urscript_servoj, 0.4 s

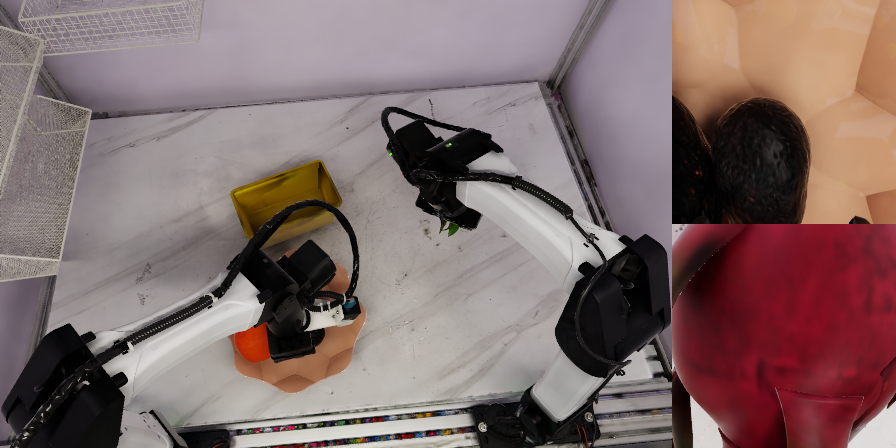R joints 26 102 88 -71 29 60, 342 -216 161, 28 -40 -87, -59 -79 17, 38. L joints -50 91 61 -57 5 34, 167 84 72, -5 -8 -100, -99 -10 6, 59. Camera -40 24 869, 46 -3 -89, -8 -100 -1
servoj([0.4593, 1.7851, 1.5363, -1.2423, 0.4978, 1.0520]) # right
rq_move(151) # right
servoj([-0.8757, 1.5846, 1.0561, -0.9948, 0.0854, 0.5872]) # left
rq_move(94) # left

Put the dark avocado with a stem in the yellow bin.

rq_move(182) # right
servoj([-0.8886, 1.6207, 0.9734, -0.8619, 0.0632, 0.5825]) # left
rq_move(95) # left
